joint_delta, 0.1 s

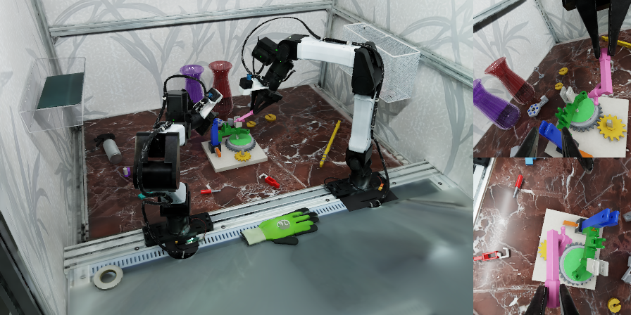R joints 37 95 91 -65 -24 -63, 254 -27 215, 0 52 -85, 97 22 13, 13. L joints -19 52 27 10 32 36, 268 115 222, 59 -77 -22, -76 -45 -46, 23. Camera -805 397 861, 76 -26 -60, -32 -95 0

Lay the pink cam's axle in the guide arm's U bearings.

R513529526478543487487 L520491513441512475500
